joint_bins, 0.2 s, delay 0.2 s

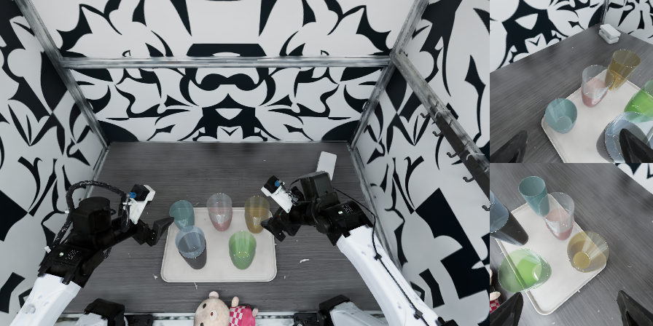R joints 21 63 63 -51 -22 -26, 250 -145 249, 41 56 -72, 81 -59 0, 89. L joints -14 43 43 -28 23 13, 252 177 257, 68 -57 -46, -64 -77 -1, 89. Camera -110 -50 919, 63 -2 -78, -1 -100 1

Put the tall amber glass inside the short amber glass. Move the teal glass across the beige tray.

128 128 128 128 128 128 255 128 128 128 128 128 128 255
